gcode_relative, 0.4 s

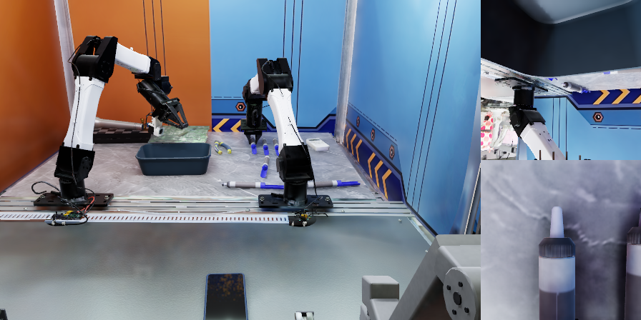R 541 -200 24, 38 1 -92, 3 -100 0, 18. L 291 43 158, -33 -70 -63, 91 -41 -2, 24. Camera -976 -165 491, 94 1 -34, 1 -100 0

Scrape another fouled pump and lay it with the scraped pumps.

T1 G91 G1 X-0.3 Y0.1 Z0.1 A0.0 B0.1 C-0.1 S0.0
T2 G91 G1 X0.8 Y-0.2 Z-0.1 A0.0 B-0.1 C-0.3 S0.0
